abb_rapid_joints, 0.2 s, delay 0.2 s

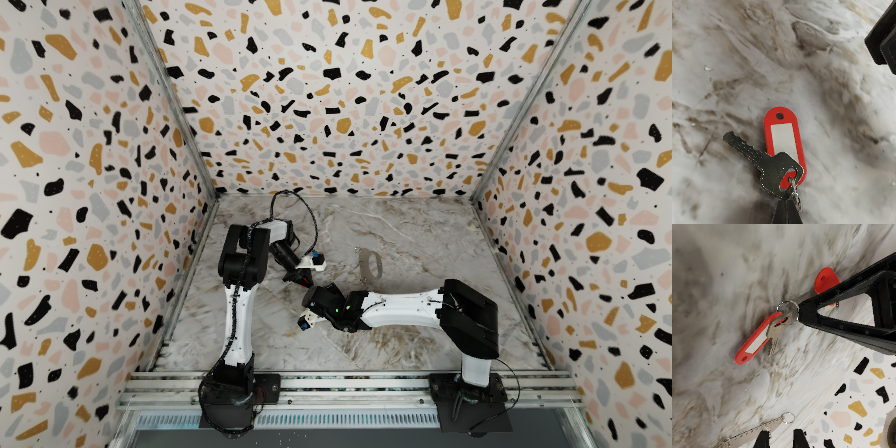R joints 69 110 70 -20 36 -68, 247 75 76, 69 17 -70, 53 54 66, 12. L joints -11 132 89 -75 42 101, 300 134 21, -46 -61 -65, -89 30 35, 0. Camera -144 77 874, 64 -3 -76, -1 -100 3
T_ROB_R: MoveAbsJ [69.4,109.9,70.1,-20.2,36.0,-67.5], vmax, fine, tool0;
T_ROB_R: g_MoveTo 12.4;
T_ROB_L: MoveAbsJ [-10.7,132.5,89.5,-75.2,42.5,100.9], vmax, fine, tool0;
T_ROB_L: g_MoveTo 0.0;

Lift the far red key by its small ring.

T_ROB_R: g_MoveTo 12.7;
T_ROB_L: MoveAbsJ [-16.5,129.1,91.8,-74.7,29.7,92.8], vmax, fine, tool0;
